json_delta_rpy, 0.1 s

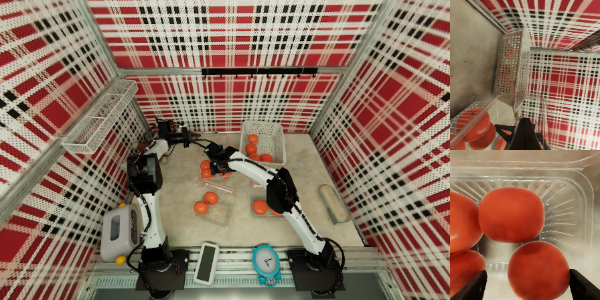R 410 64 69, 39 1 -92, 14 -99 5, 86. L 564 203 176, 34 -92 -19, 9 -16 98, 0. Camera -51 54 796, 64 0 -77, -1 -100 0

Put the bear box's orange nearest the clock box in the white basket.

{"right": {"grip": 0.92}}
